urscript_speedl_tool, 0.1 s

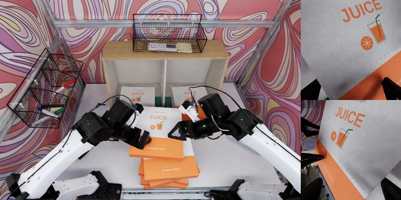R 109 593 305, -71 69 9, 67 65 36, 92. L -47 608 308, 49 83 28, 80 -29 -53, 93. Camera 870, 0 78 63, 100 0 0

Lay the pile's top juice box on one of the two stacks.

speedl(in_tool([0.067, 0.025, 0.044, 0.00, 0.03, -0.05]), a=5) # right
rq_move(9) # right
speedl(in_tool([0.033, -0.084, -0.004, -0.06, 0.06, 0.08]), a=5) # left
rq_move(9) # left
